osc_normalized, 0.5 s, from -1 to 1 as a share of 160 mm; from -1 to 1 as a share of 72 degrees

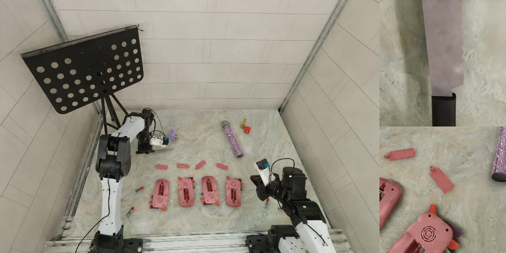R 220 -240 160, 68 39 -62, 50 -87 0, 0. L 437 235 34, -2 1 -100, -99 -10 2, 13. Camera -106 53 902, 63 -4 -78, -3 -100 3

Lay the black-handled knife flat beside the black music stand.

[0.000, 0.000, 0.000, 0.000, 0.000, 0.000, 1.00, -0.002, -0.006, -0.123, 0.002, 0.001, 0.002, 1.00]
